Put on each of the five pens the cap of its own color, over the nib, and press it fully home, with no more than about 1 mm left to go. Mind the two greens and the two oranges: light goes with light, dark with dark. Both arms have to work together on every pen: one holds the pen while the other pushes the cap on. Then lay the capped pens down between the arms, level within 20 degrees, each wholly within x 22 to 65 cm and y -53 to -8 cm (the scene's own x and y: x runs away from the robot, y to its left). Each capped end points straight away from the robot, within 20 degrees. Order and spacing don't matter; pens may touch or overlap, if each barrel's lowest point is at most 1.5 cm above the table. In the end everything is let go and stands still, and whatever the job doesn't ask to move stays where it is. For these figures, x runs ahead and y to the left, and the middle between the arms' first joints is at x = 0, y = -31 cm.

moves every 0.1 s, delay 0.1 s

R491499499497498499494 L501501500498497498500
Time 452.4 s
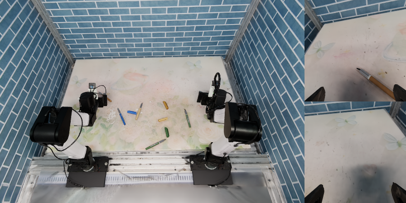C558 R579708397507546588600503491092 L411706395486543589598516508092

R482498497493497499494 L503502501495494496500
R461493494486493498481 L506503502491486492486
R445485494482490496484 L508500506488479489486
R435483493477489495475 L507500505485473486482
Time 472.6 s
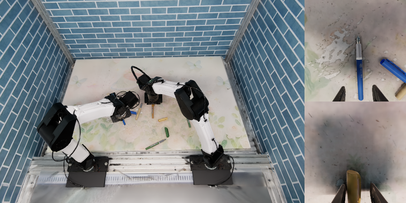C558 R499726390505597522600495499033 L451713362481591536590502543036

R494485503
R493475504
R493466505
R494452508502499503500
R495441510504498504500
R513444506504491504500
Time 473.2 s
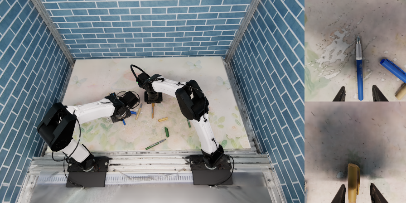C558 R499718390505598520600494501033 L451713362481591536590502543036

R530450501504483505500
R550458497503475504500
R562467497503470504500
R562471499505465505500
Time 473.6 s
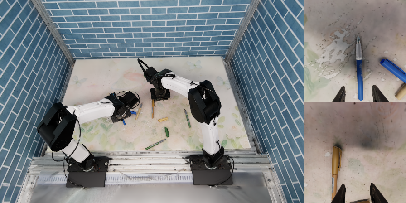C558 R514710386502598518599496515033 L451713362481591536590502543036

R559472499506462506500
R557471501507459506500
R557471501508458506500
R557473499507458505500
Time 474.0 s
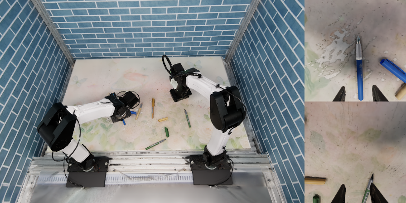C558 R538704383493598516590499543033 L451713362481591536590502543036

R556475494506458504500
R541479494505463503500
R528483494504469503500
R510487497504478503500
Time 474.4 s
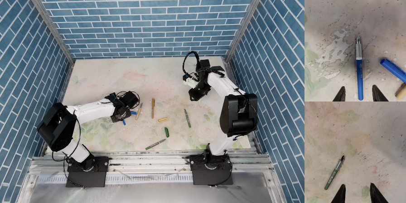C558 R557700380487598514574501567033 L451713362481591536590502543036

R499487500505484503500
R495487504505490503500
R496487506505494503500
R497487507505496503500
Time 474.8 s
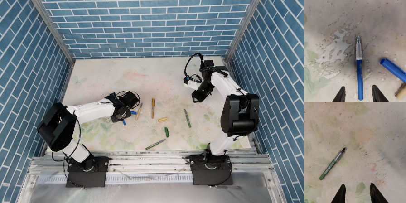C558 R557700378484598511566502575033 L451713362481591536590502543036

R497487508506497503500
R498488508506498502500
R499489508505499502500
R500492507504500501500
